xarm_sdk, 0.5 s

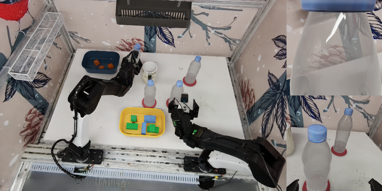R 268 -185 180, 97 -15 -20, -12 -98 15, 90. L 530 97 185, 99 -6 -10, -9 -96 -27, 63. Camera -192 -7 946, 53 3 -85, 7 -100 1
right.set_servo_cartesian([268.0, -185.2, 180.0, 143.4, -75.7, 28.9])
right.set_gripper_position(840)
left.set_servo_cartesian([529.7, 97.0, 184.9, -111.0, -73.4, -73.5])
left.set_gripper_position(593)

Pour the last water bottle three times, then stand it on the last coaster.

right.set_servo_cartesian([268.0, -185.2, 180.2, 143.4, -75.8, 28.9])
right.set_gripper_position(849)
left.set_servo_cartesian([532.4, 98.1, 204.5, -102.0, -74.6, -81.6])
left.set_gripper_position(204)
